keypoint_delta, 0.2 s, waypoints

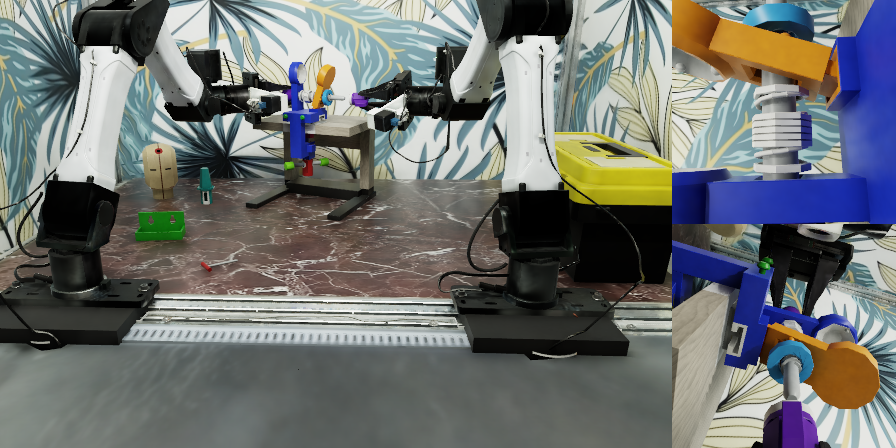R 60 115 1107, -91 2 42, -13 -96 -24, 24. L -104 114 1183, 89 -2 46, 1 100 3, 26. Camera 354, 0 32 95, 100 0 0

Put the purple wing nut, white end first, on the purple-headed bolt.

R498498496497470497503516507 L505498499501493496502513498
